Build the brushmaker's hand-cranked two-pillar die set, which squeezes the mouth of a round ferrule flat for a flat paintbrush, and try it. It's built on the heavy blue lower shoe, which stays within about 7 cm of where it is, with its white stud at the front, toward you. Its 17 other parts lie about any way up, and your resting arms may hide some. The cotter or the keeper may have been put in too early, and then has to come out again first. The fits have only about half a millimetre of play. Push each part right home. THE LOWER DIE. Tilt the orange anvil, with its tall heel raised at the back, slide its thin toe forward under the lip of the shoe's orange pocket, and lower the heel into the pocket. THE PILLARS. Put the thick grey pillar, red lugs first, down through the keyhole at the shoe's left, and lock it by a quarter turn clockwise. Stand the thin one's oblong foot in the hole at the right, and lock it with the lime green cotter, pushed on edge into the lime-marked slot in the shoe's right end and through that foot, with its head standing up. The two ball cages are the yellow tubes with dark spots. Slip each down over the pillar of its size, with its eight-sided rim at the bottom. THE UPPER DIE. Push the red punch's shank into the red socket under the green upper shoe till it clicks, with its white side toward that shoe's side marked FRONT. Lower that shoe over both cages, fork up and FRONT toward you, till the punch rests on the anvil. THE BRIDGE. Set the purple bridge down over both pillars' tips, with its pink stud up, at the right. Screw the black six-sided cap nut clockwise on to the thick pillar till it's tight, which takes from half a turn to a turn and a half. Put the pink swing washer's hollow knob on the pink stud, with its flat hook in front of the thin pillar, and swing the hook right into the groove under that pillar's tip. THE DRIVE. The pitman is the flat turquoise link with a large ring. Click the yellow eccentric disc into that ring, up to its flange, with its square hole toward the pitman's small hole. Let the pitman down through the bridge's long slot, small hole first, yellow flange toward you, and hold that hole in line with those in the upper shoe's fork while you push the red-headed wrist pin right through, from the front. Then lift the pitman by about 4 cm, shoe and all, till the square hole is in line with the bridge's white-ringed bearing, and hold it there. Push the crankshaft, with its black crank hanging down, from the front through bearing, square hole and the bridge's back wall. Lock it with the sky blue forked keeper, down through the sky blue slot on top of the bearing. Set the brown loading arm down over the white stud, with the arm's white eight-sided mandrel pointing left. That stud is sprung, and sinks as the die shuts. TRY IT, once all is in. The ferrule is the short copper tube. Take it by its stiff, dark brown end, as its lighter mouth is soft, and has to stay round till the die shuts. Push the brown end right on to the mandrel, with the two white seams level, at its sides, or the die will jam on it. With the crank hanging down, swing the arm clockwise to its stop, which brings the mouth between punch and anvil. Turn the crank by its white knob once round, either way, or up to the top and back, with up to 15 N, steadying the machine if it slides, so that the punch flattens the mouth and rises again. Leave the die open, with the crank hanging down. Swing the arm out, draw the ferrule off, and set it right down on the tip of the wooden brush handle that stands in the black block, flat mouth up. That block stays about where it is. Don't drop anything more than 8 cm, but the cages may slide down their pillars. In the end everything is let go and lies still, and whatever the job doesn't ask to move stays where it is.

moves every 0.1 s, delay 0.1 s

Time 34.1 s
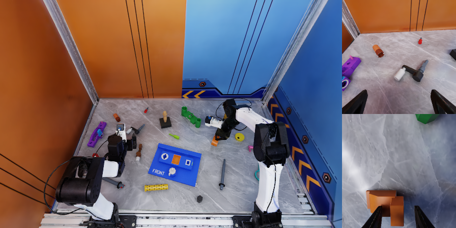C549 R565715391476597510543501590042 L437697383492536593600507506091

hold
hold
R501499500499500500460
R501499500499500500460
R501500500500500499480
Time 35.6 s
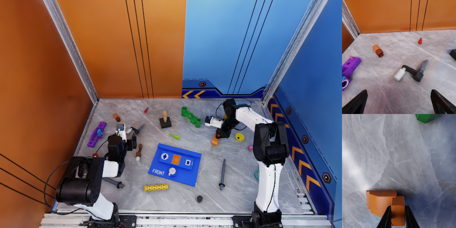C549 R565714391476597509544502590016 L437697383492536593600507506091

R499467496499502500490
R486460500503501498490
R474458499506500496490
R452456493511498494490
R437454489515497493490
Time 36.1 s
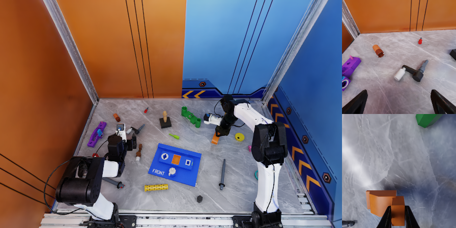C549 R562708389483598506544502590016 L437697383492536593600507506091

R429453483519496494490
R428455480521497495490
R431460476522498498490
R433463474523499500490
R439467471522500503490
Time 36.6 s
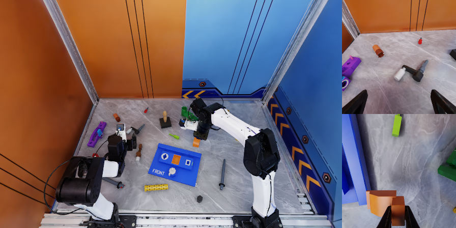C549 R535698380492598519532484594016 L437697383492536593600507506091

R442467472523500507490
R449472474521500509490
R455477477519499511490
R468488487515500511490
R479498495511500510490
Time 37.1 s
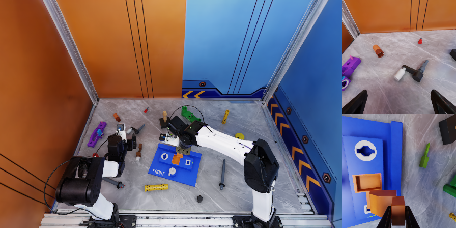C549 R511696362491593536522466592016 L437697383492536593600507506091

R490500503508501508490
R495498505506502507490
R494490508506502508490
R494487508506502508490
R493484508506501508490
